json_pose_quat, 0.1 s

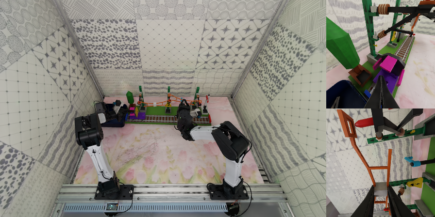R 472 -90 220, 99 -15 2, 4 15 -99, 28. L 492 299 105, 53 -81 -26, -84 -55 0, 0. Camera -135 44 878, 64 0 -76, 0 -100 0
{"right": {"position": [0.472, -0.090, 0.220], "rotation": [0.506, -0.415, 0.565, -0.501], "gripper": 0.028}, "left": {"position": [0.492, 0.299, 0.105], "rotation": [0.289, 0.700, -0.376, 0.533], "gripper": 0.000}}

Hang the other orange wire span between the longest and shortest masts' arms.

{"right": {"position": [0.473, -0.095, 0.197], "rotation": [0.490, -0.427, 0.567, -0.505], "gripper": 0.000}, "left": {"rotation": [0.290, 0.701, -0.376, 0.533]}}
